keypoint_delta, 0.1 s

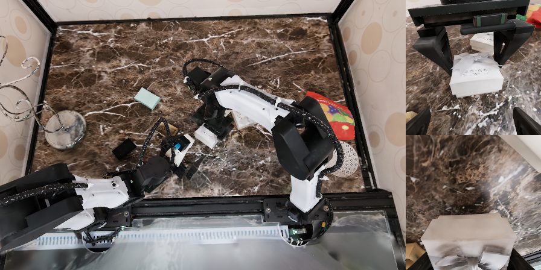R 16 755 250, -9 98 -18, 78 -5 -63, 76. L -46 744 192, 64 42 64, 71 0 -71, 93. Camera 811, -1 95 30, 100 1 0

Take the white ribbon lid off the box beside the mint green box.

R509498493492494506472501498 L497504499503501495498501502
